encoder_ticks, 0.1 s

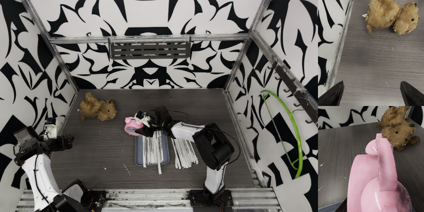R joints 36 105 61 9 -37 -21, 326 56 124, 17 87 -47, 98 -21 -3, 41. L joints 42 51 48 -47 24 28, 229 412 187, 69 6 -72, 9 -100 1, 83. Camera -144 -61 894, 63 0 -78, 0 -100 -1
2456,3244,2738,2156,1626,1812,41,2528,2628,2597,1511,2317,2362,83

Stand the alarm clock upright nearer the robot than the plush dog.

2550,3340,2880,2149,1640,1831,0,2528,2628,2597,1511,2317,2362,84
